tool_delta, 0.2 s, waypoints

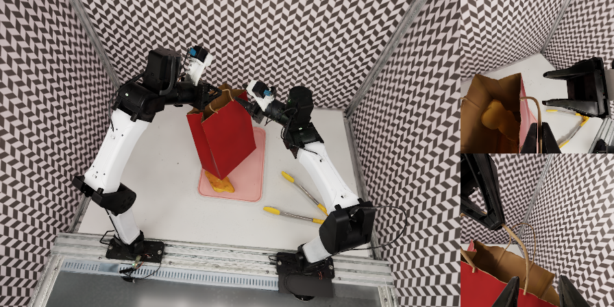R 40 553 536, -83 0 56, 52 -40 76, 40. L -33 522 510, 74 46 49, 66 -33 -68, 3. Camera 975, 1 86 51, 100 -1 0

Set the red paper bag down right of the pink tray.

R500500500500500500499 L503501503499501500497
